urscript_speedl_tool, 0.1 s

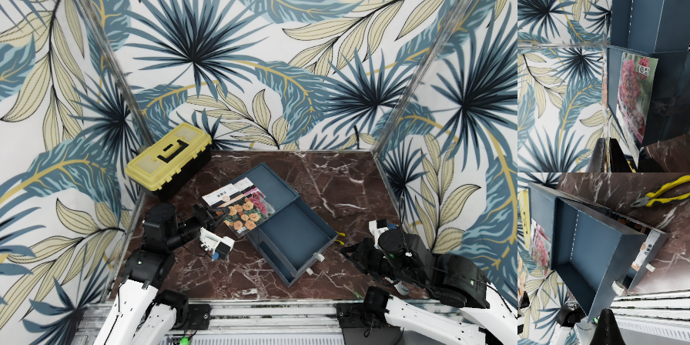R 240 628 233, -51 70 50, 64 70 -32, 0. L -90 595 334, 74 26 62, -19 97 -18, 3. Camera 894, 1 78 63, 100 -1 0

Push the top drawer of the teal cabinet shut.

speedl(in_tool([-0.031, 0.037, 0.113, -0.12, -0.02, -0.03]), a=5) # right
rq_move(255) # right
speedl(in_tool([0.000, 0.000, 0.000, 0.00, 0.00, 0.00]), a=5) # left
rq_move(255) # left
